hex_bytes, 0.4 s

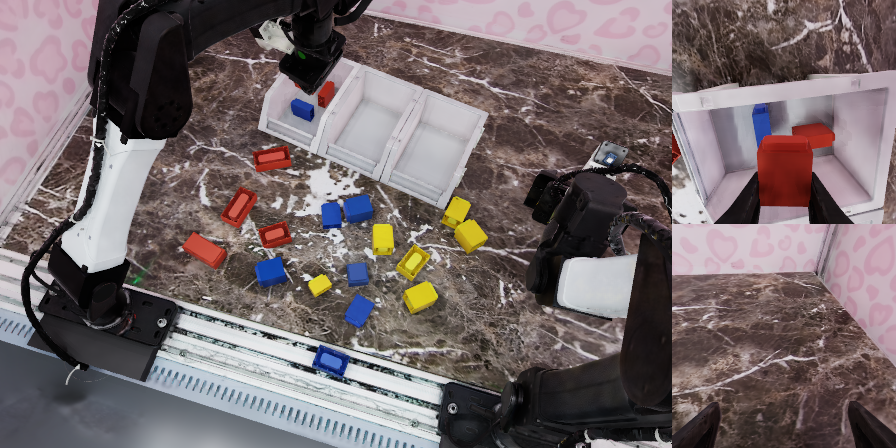R 390 630 366, 52 40 75, 84 -11 -53, 91. L -36 621 574, -4 98 21, 53 -16 83, 31. Camera 714, 0 90 43, 100 -1 0

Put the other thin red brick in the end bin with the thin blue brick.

80080080080080080000081E8288F080E8107A4FFF
